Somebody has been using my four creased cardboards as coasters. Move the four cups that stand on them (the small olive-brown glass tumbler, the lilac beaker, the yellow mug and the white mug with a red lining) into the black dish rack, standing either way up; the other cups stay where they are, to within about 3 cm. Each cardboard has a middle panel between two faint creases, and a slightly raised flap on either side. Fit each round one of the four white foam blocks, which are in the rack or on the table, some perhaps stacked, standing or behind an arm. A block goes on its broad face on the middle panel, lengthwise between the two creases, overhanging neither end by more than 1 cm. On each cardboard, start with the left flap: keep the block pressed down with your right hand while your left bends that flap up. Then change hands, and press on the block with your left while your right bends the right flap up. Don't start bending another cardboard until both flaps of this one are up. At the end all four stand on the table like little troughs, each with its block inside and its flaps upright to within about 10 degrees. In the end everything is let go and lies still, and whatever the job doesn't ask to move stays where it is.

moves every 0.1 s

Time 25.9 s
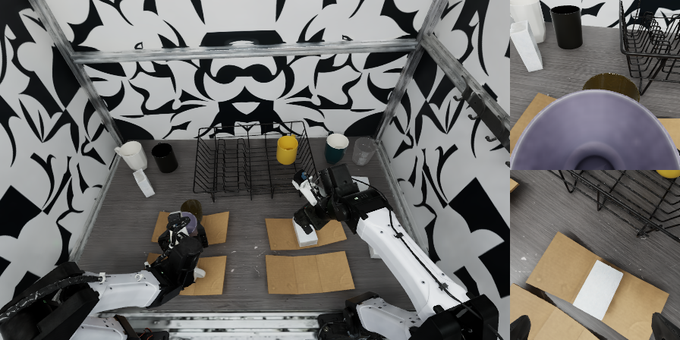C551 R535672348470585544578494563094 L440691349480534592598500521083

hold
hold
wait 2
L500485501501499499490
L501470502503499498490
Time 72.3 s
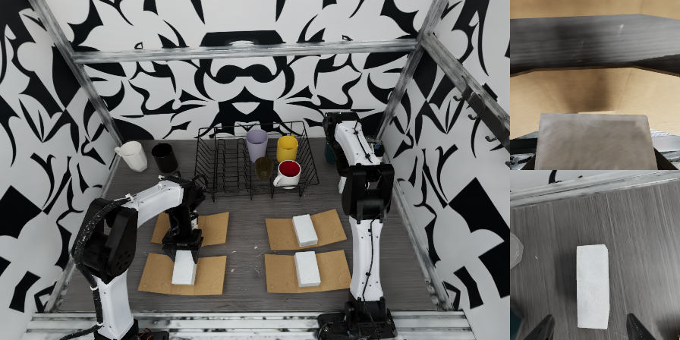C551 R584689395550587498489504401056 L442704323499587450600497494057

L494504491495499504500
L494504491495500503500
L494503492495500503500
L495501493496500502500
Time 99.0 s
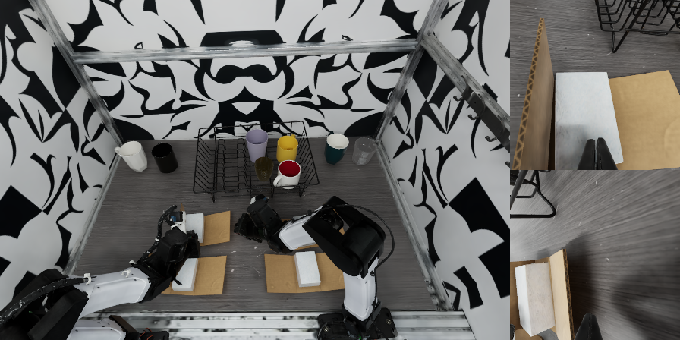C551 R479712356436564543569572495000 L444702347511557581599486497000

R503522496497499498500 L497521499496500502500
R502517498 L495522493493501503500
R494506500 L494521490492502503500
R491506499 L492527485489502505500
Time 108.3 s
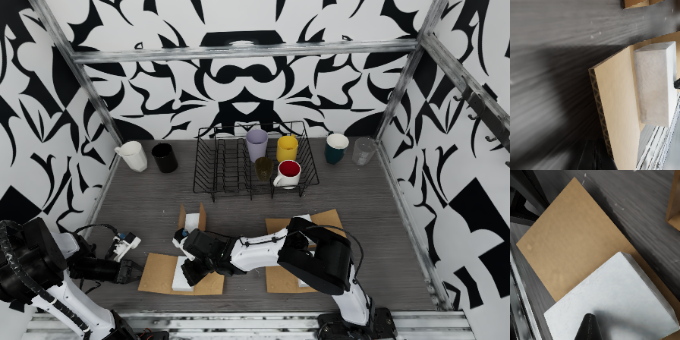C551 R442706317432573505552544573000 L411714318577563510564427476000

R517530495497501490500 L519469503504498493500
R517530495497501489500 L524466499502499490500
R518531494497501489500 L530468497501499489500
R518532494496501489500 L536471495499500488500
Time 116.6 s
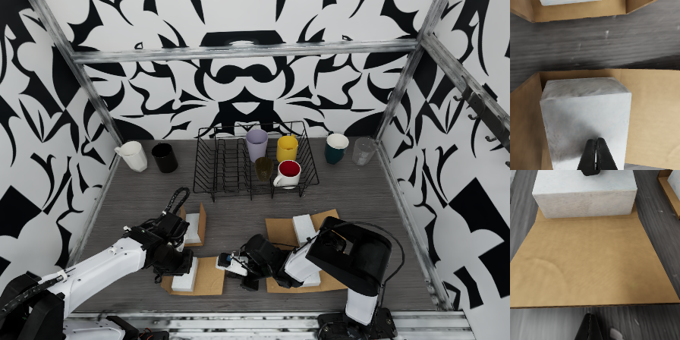C551 R474715316423563504506501600000 L442707319514599509599486494000

R481490499501501505500 L493509494496500503500
R481475500502501512500 L493509493495500503500
R479466500502502517500 L492510492495500504500
R476460500502501521500 L492510492494500504500
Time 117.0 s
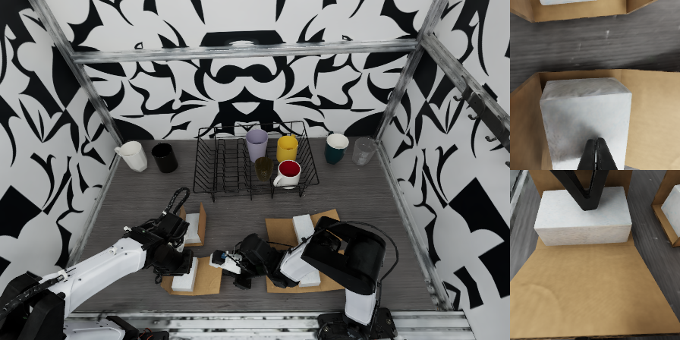C551 R468710317417556506507500600000 L442707319514599509599486494000

R471461498502500523500 L491510491494500504500
R467464497502499524500 L491511490494500504500
R466473497501499523500 L491511490494500504500
R465475498501499522500 L490512490494500505500
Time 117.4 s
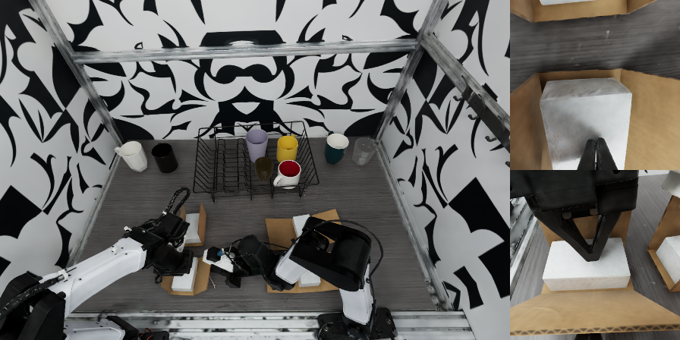C551 R459704317408539507507500600000 L442707319514599509599486494000

R468475499501500521500 L491511490494500504500
R472476498502500519500 L491510491494500504500
R482479497502500515500 L492510492495500504500
R490484498501500510500 L493509493495500504500
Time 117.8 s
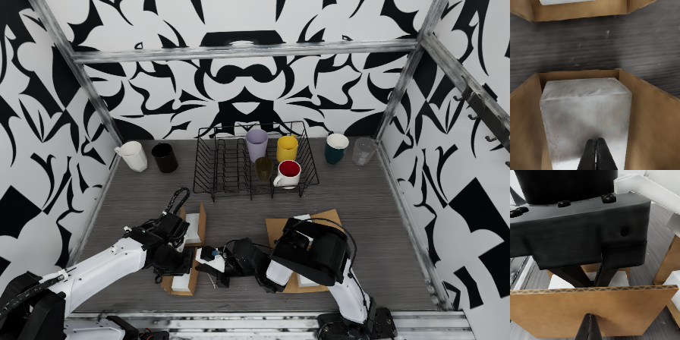C551 R452701317404526507507500600000 L442707319514599509599486494000

R496487498501500506500 L493508494495500503500
R497491498500500504500 L493508494496500503500
R498494497 L494507495496500503500
R498495497 L494507496496500503500
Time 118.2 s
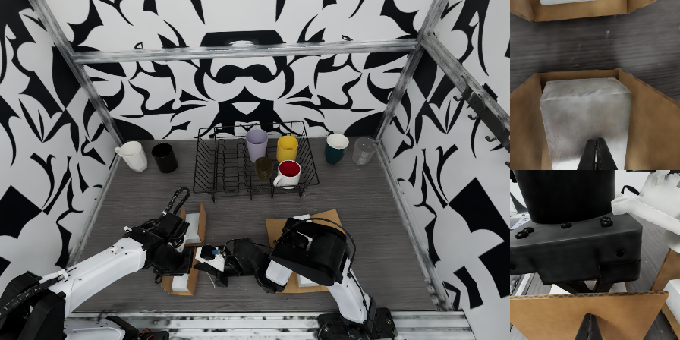C551 R451699318403523507507500600000 L442707319514599509599486494000

R499496497 L494506496496500503500
R499498497 L495505497497500502500
R503499498 L497502500499500501500
R506500499 L499500504500500500500
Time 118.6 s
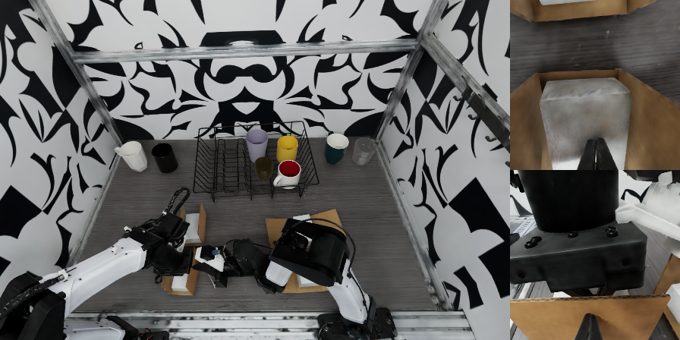C551 R451697317402521507507500600000 L442707319514599509599486494000

R510501499 L501493505501501499500
R514502498 L502486507502501499500
R513502499 L502479506
R508499500 L502474506
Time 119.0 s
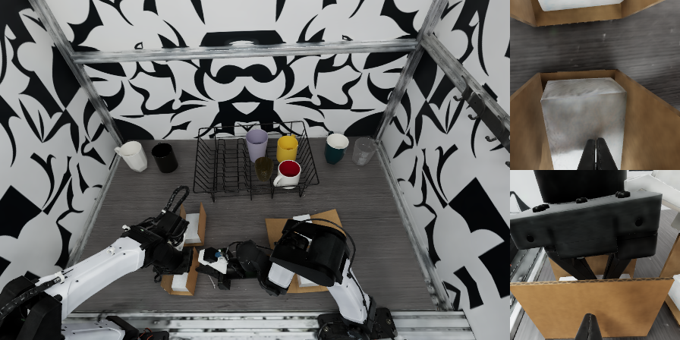C551 R453699316403522506506501600000 L442706319515598510599486494000

R505495501 L501480504
R505495502 L500488502
R505496502 L499495500
R505496502 L499495501
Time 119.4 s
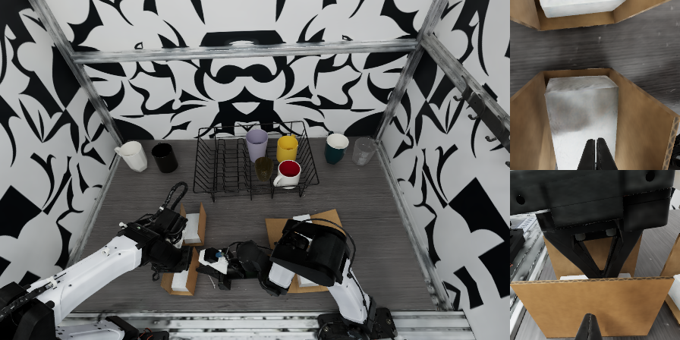C551 R453699315403522506506501600000 L442702319515598511599486494000

R504496502 L500495503
R502496502 L501495504
R501498501 L501495504
L500497503
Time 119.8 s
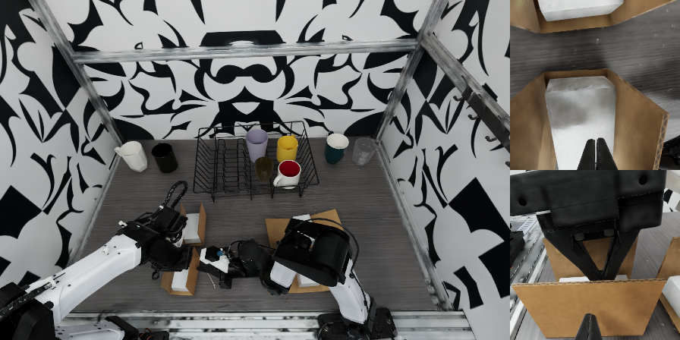C551 R454698316402521506506500600000 L443700320515598511599486493000

hold
hold
hold
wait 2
R503493502498503500500
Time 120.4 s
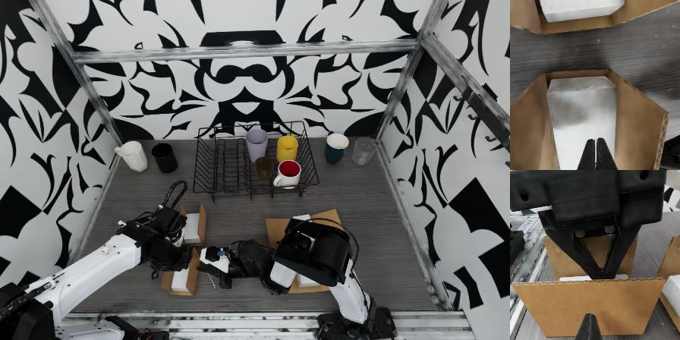C551 R454698316402521506506500600000 L442700320515598511599486493000

R507486503496505500500
R527486515491508496500 L502486501501499499500
R545492528487511491500 L503472501
R563502539482514485500 L503463506505504497500
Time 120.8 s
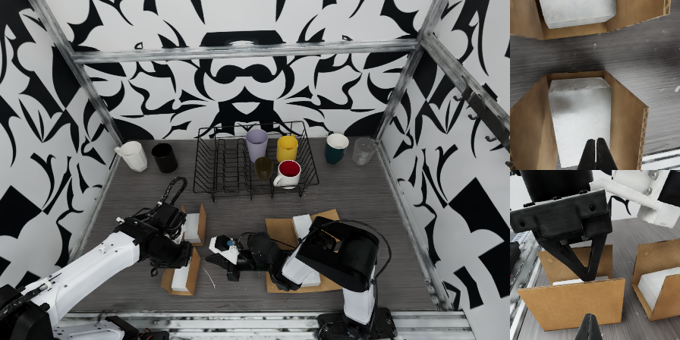C551 R463689323403522514516504599000 L443695322516598513599485493000

R571510539478513482500 L501462507507509495500
R572518531475511480500 L507468509510517494500
R573525525472509478500 L516471513513524492500
R573531516470507478500 L540481520515532490500
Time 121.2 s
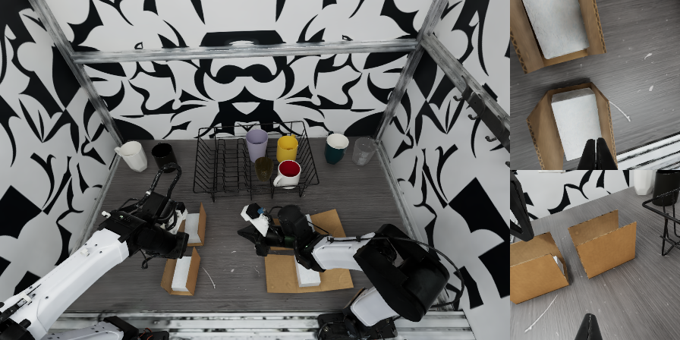C551 R487686340411537528536517592000 L445685326524595520596481477000

R572531513470506478500 L559488526518537488500
R573528510470507480500 L577502531520540487500
R575526507470507481500 L587511533521541486500
R579529501468508481500 L589518535524541483500
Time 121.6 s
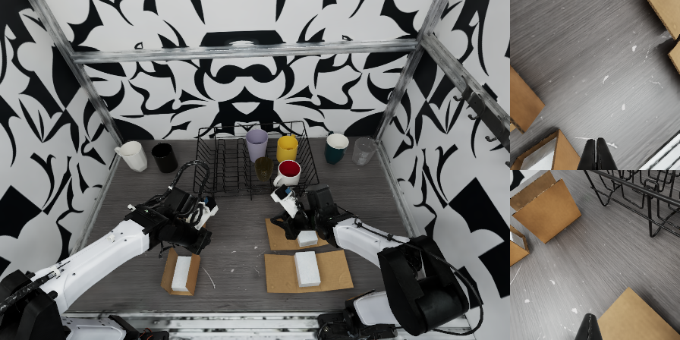C551 R513690351425558531555528579000 L464689333539590520578479441000

R581531496467508481500 L589519537528541479500
R568532489466507482500 L588524535531543477500
R556532484466507483500 L586531531532544476500
R531528481473504487500 L575532523528541478500
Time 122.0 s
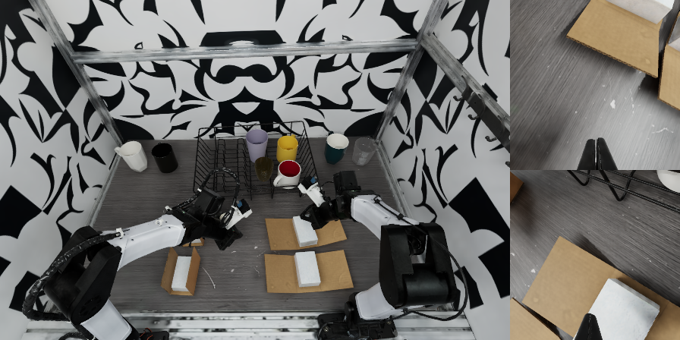C551 R535696355439576524570536562000 L487703343560578518546485413000

R515526482481501491500 L565528517526537480500
R505520483487499495500 L549509512521528482500
R503514488490499497500 L539495509518522484500
R501511490492499498500 L526488504513514488500
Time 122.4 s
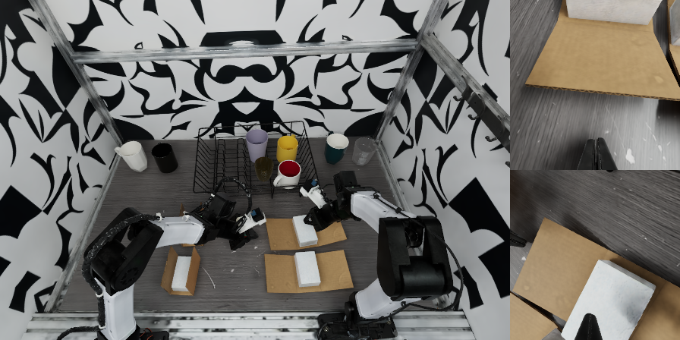C551 R537700353443580518572538559000 L498711348571569513523495403000

R501510490492499498500 L518489500509510491500
R501509491493499499500 L513494497505507494500
R500509491493499499500 L511497495502505495500
R500507493494499499500 L509498495501504496500
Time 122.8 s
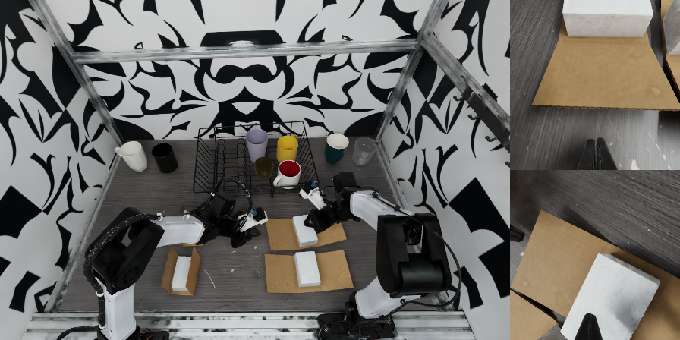C551 R537702351444581514572540557000 L499710349574566514518500402000

R500503496497499499500 L509498495501504496500
L508499496501503497500
R500498501 L505500497500502498500
R500498502 L502500498
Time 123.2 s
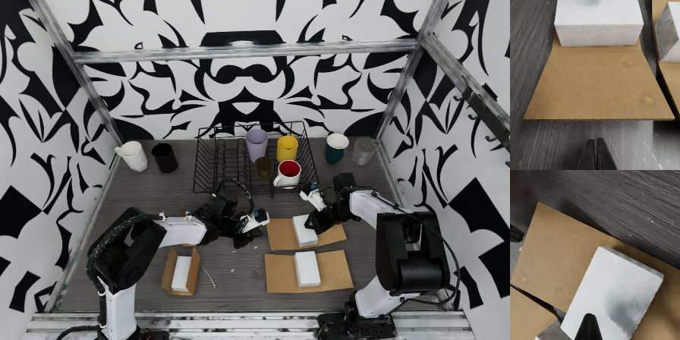C551 R538702350444582512572540556000 L502709348576563512515500401000

R500499502
hold
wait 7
R500507502 L498511498499500502500
R500514503 L497521497498499503500
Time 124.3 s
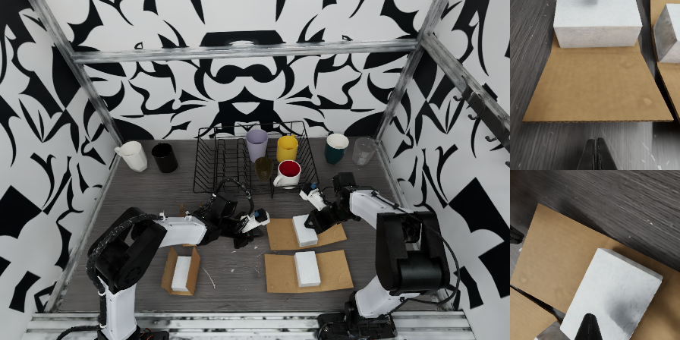C551 R538702351444582512572540557000 L502710347577563512515500401000

R502517500498500499500 L497524498498499503500
R504518494496501497500 L498523498
R505517489495501496500 L504513500
R506518487494501495500 L510506502
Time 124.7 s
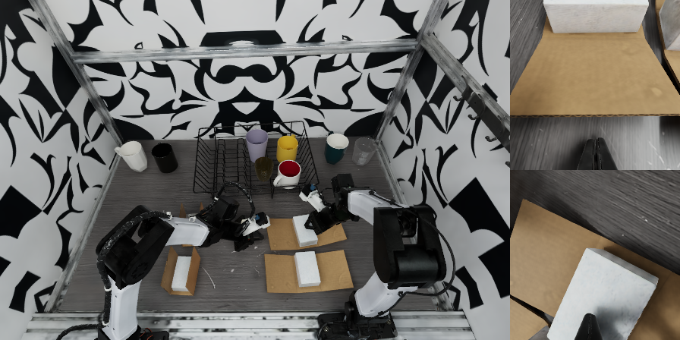C551 R538706352446583512573539556000 L502714347576564510515498401000

R506516488495501496500 L515506502
R505514488495501497500 L519506504
R505513488495501497500 L520491506501498498500
R504514487495501496500 L519476507502498495500
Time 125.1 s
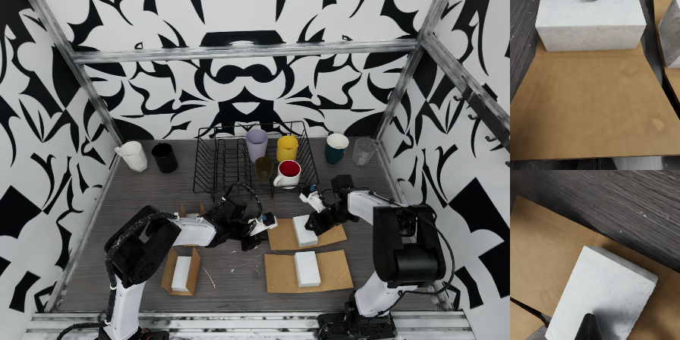C551 R539707351447584511573539556000 L508714347577563510513499401000

R505514487494501496500 L520467508502498492500
R505515486494501496500 L524459510503498490500
R506515486493501496500 L530456510503499489500
R506516485493501496500 L535454509504499487500
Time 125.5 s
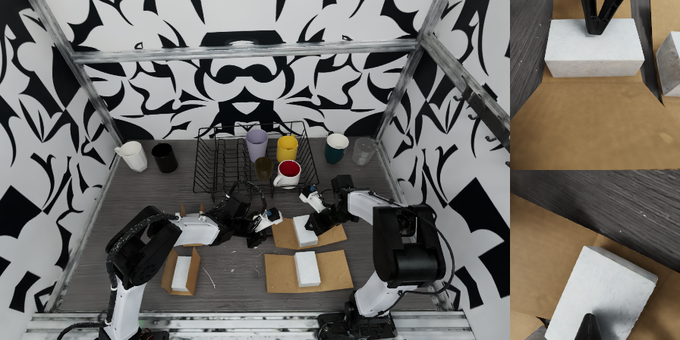C551 R539707351447584511573539556000 L514708348580559511515498401000

R506516485493501496500 L537458509504499487500
R507517484492501495500 L536466508503499488500
R506516484493501496500 L532475508503499489500
R505515485493501496500 L528485508502499491500
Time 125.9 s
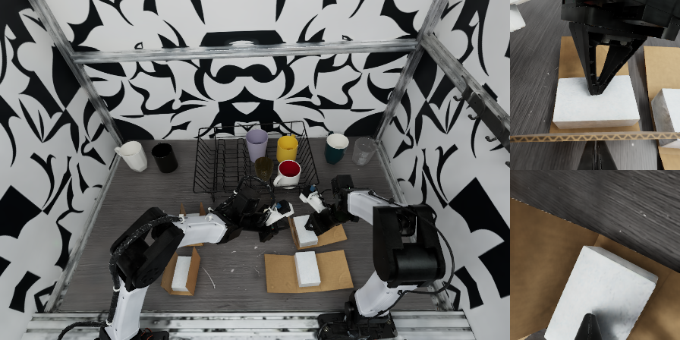C551 R539707351447584511573539556000 L524699350586550512514500401000

R505514486494501496500 L518493506501499494500
R504513486494501497500 L511494505501499496500
R504512487494501497500 L507492505501499496500
R504511487495501497500 L506492505501499497500
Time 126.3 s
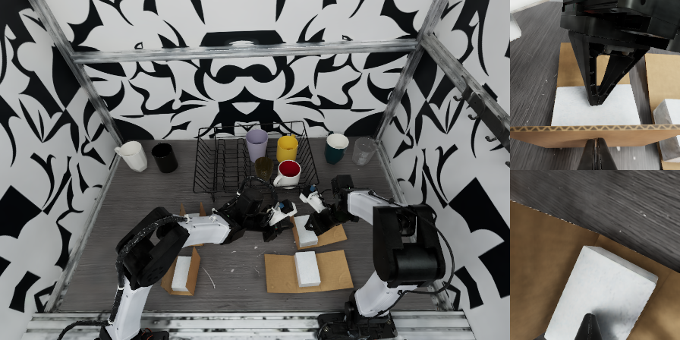C551 R539707351447584511573539556000 L526700350587548512515499401000

R503511488495501498500 L506492505501499497500
R503510489495501498500 L505493505502499497500
R503509489496501498500 L504494504
R503509490496501498500 L503497502
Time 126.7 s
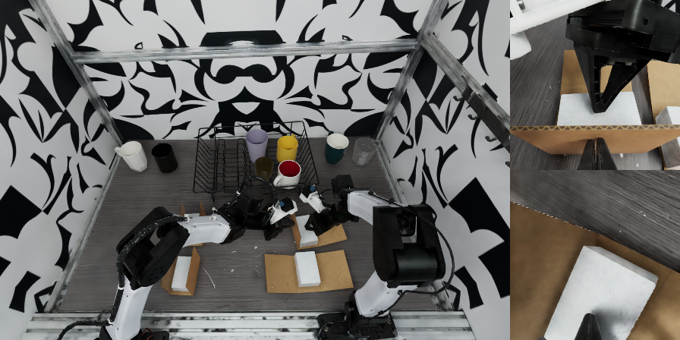C551 R539707351447584511573539556000 L527698351588546513515500401000

R501504493498500500500 L499500501
R498500496500500501500 L495500500
R496492498501500503500 L490501499
R495484499502499504500 L486502498
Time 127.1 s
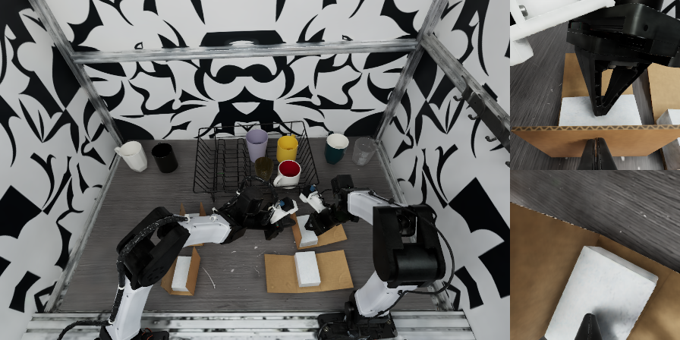C551 R539707351447584511573539556000 L527698351588545514515500401000

R496478498502500503500 L488502496
R496472497501500503500 L489500497
R496477496501500503500 L492495500
R496485495500500503500 L492495500
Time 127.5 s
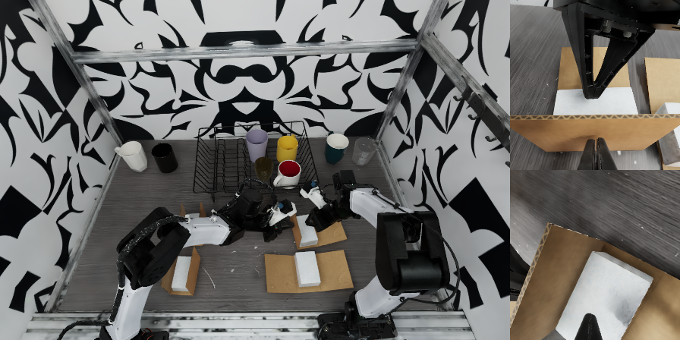C551 R538701352447583514573537557000 L527699350588545513515500401000

R496493493498500503500 L492495500
R496495494498500503500 L492495500
R496495495499500503500 L493494501
R496494496499500503500 L496492501
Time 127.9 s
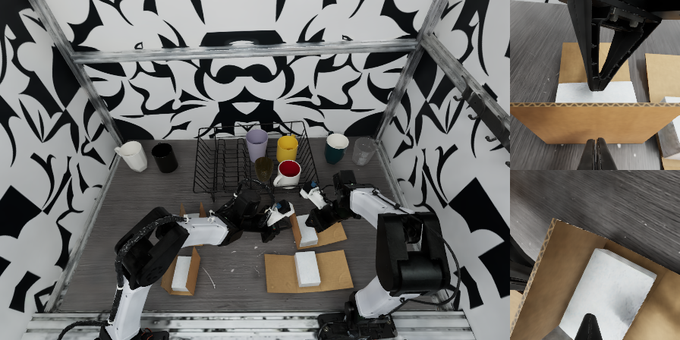C551 R538701351446583512573539557000 L525699351588546513516499401000

R497495497 L498493500
R498496498 L499497499
R499497499 L500501499
L500503499
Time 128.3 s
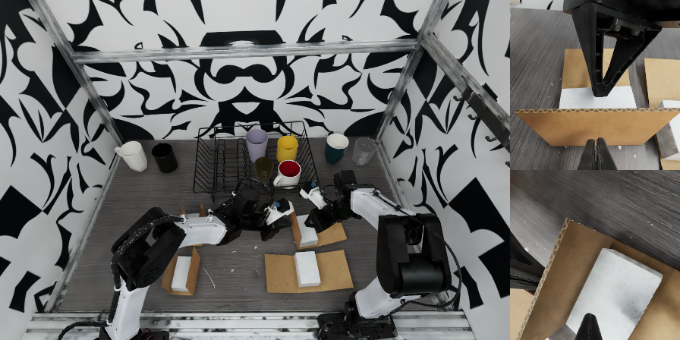C551 R538700351444582512572540557000 L525697351588545514515501401000

L500503499
L500503499
L500503499
L500503499
L500503499
L500503499
L500503499
R502496501499501501500 L494491502499496499500
R503491502498502503500 L488479504499491497500
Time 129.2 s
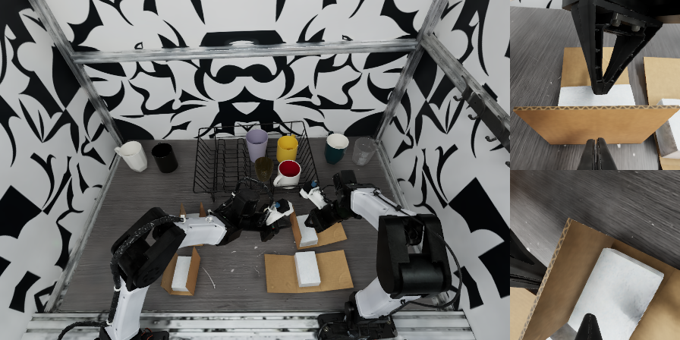C551 R538699351444582512572541556000 L524698350588546514516500401000

R519488503493506506500 L491466508496481497500
R534488503487509508500 L498453515494472497500
R555494501479512510500 L515443518489461500500
R564502495471513513500 L527443515483454503500
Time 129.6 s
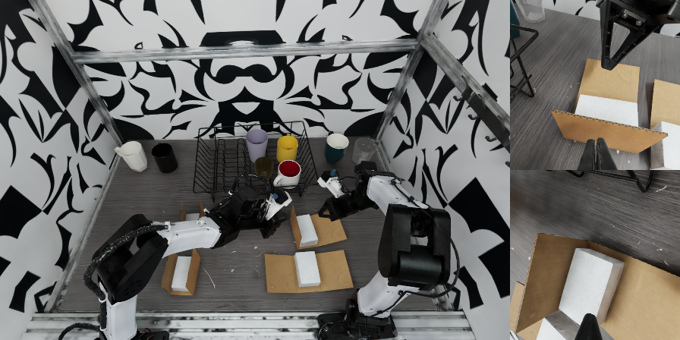C551 R552694357441579513576550541000 L525685352583546532539494408000

R565515492470516519500 L534453510480450504500
R561523491472518523500 L527467506478447504500
R541534489476516522500 L517501497477443503500
R525539491479514520500 L513532490476440504500
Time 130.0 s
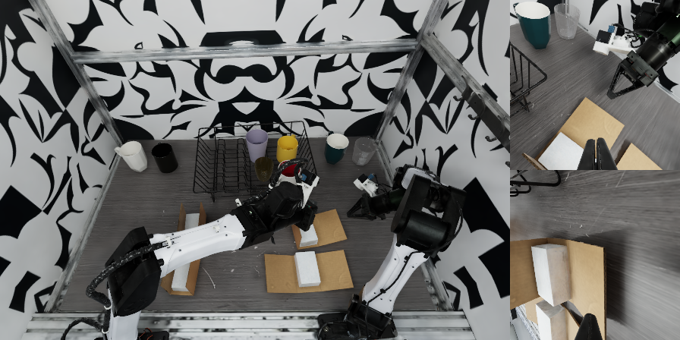C551 R574702358430571510571570508000 L541666349567550555572477434000

R506534491485508515500 L506562484477440506500
R495527494490504510500 L500569483479442507500
R493515495494502507500 L489565491485449507500
R494509496496501505500 L483557497489456506500
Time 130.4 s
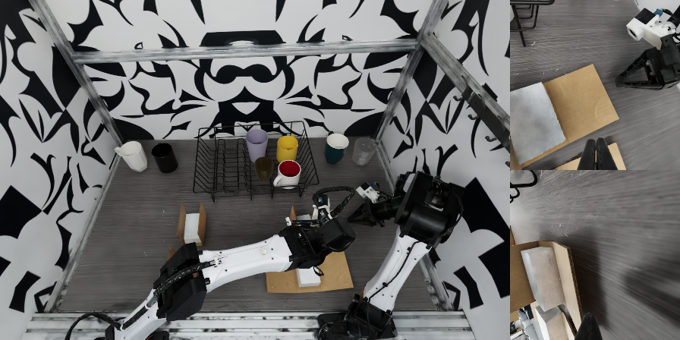C551 R575708358425566508566575499000 L549684340537566565593471478000

R495508495496501504500 L476550507493466506500
R494509494496500504500 L477544511496475506500
R494509494496500504500 L480539512499484505500
R494509493495500504500 L485535515501489504500
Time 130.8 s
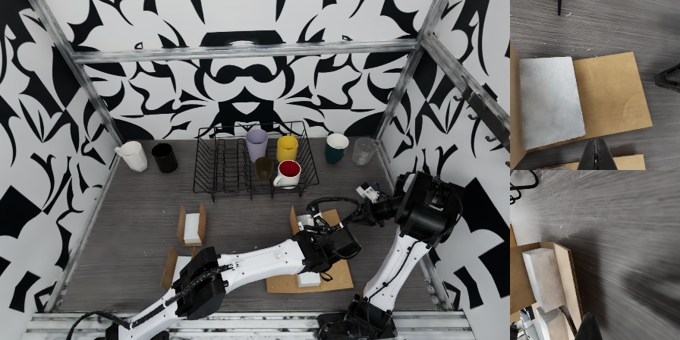C551 R575709358424565508565576498000 L546696341521572566596473499000

R495508493496500503500 L488525514502492503500
R496504494497500502500 L491520513503494503500
R497501496 L492517510503495503500
R499500498 L493515507503495503500
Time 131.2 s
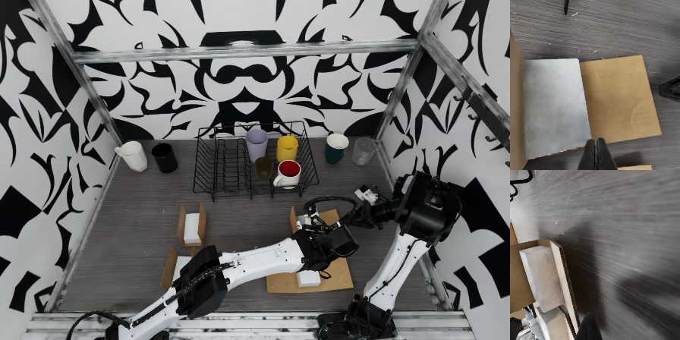C551 R574710357423564507564577496000 L545698342520572566596472501000

L493515507503495504500
L493514507503495504500
L494512506502496503500
L496505504502498502500
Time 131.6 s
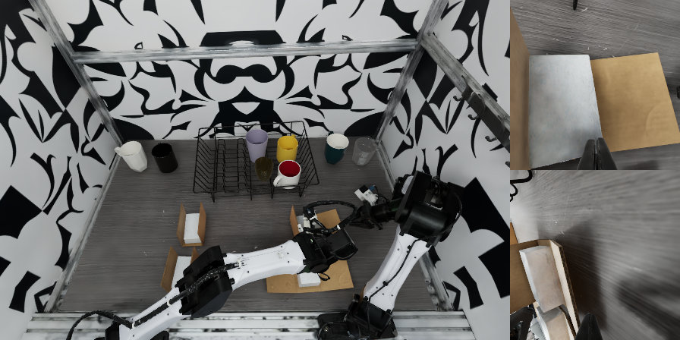C551 R574710357423564507564577496000 L543703343515572568597476504000

L498496503
L499495502
L500495501
L501496500
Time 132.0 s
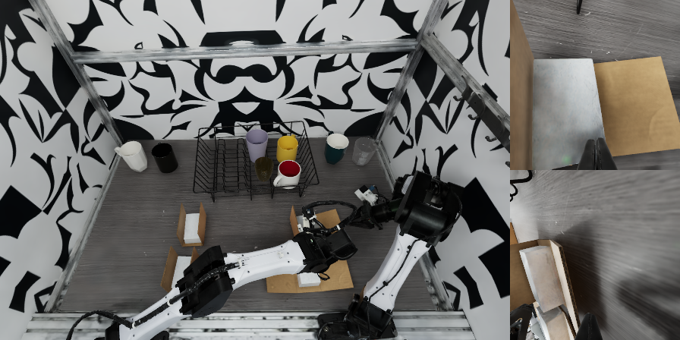C551 R574710357423564506563577496000 L543702344514571569597476505000

L501496500
L501496500
L501496500
L501496500
L501496500
L501496500
L501496500
L501496499
L501497499
R500508500 L500503502
R500516500500499498500 L499510505
R500519500 L496518502498500501500
R502518502 L493527498496501504500
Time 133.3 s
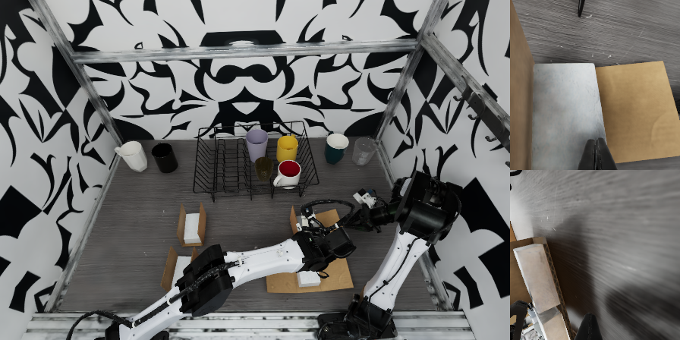C551 R573713355422563505562578494000 L542703346514571569597476505000

R498512503502499497500 L491532492494502507500
R492508503502499497500 L491538489493503508500
R486505502502499497500 L491537489493503508500
R482502503502500497500 L490536490494502509500
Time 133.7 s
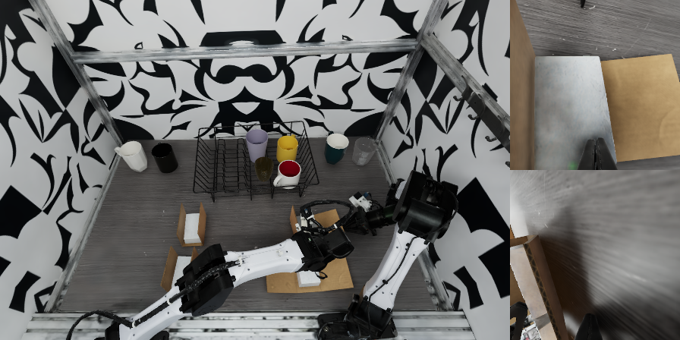C551 R569716353421561503561579493000 L542705345514573567597477505000

R484488506504500500500 L491534492495502508500
R487475508506500503500 L491534492495502508500
R486465509507501507500 L491535492495502508500
R482458506506501511500 L491536492495502508500
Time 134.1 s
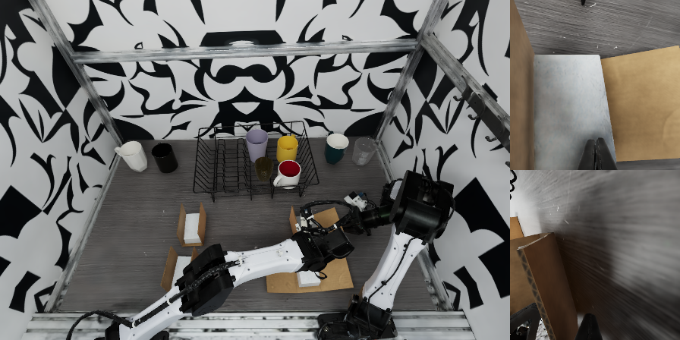C551 R564712353418557504557582493000 L541705345514573567597477505000

R475458504506501513500 L490536492495502509500
R470460502506500514500 L490537491494502509500
R467466501506500514500 L490538491494502509500
R467471500505500514500 L489538491494502509500
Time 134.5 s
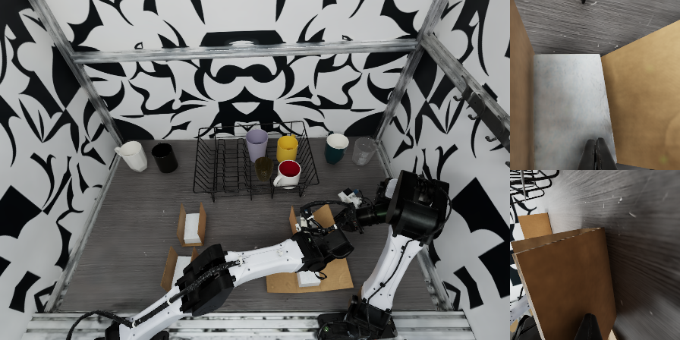C551 R555704352411545504545589494000 L541706344514573566597477505000

R471477501505501512500 L490537492495502509500
R474480502506501511500 L490536492495502509500
R484484504506501507500 L491535492495502508500
R492486505507501503500 L491534492495502508500
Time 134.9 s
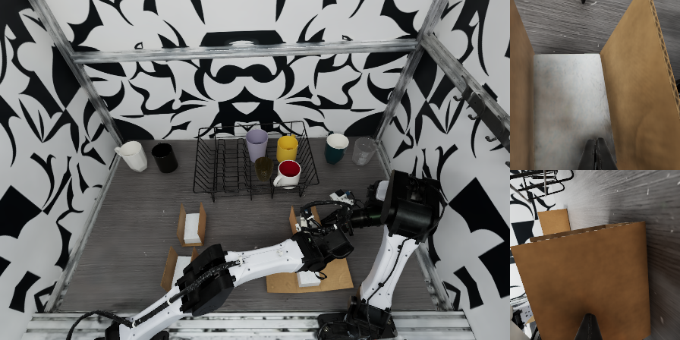C551 R548701351407536504535593493000 L541706344514573566597477505000

R498488506506501501500 L491532493495502508500
R499490505506501500500 L492532493496501507500
R499490505506501499500 L492531493496501507500
R500491504506500499500 L492530494496501507500
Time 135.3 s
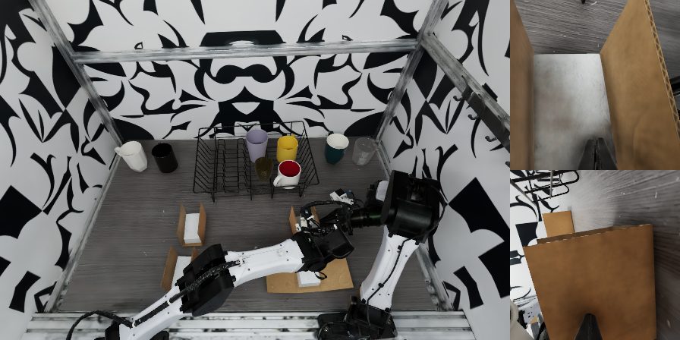C551 R548700352406534506534594494000 L541706344514573566597477505000

R500493504505500499500 L493529494496501507500
R500497503503500499500 L493528494497501506500
R503499503 L496518497499500504500
R506500503 L499508500501500501500
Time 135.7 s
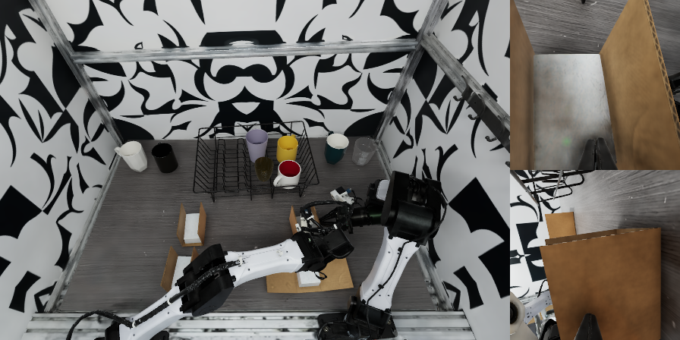C551 R548698352406535507534594496000 L541706344514573566597477505000

R510500503 L501497500502499499500
R513500503 L503486501504499498500
R511501501 L503481497503499498500
R508503498 L503475494503499498500
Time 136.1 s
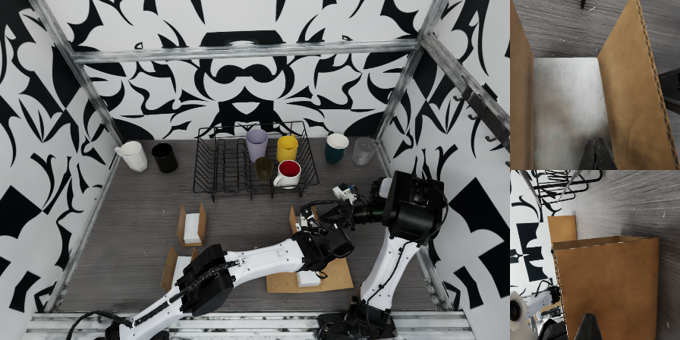C551 R550697354407535509535594501000 L542704345514572568597477505000

R505506496496499500500 L502478494
R504507496496499500500 L500483495
R504507496496499500500 L500488495
R504507497495499500500 L501492495
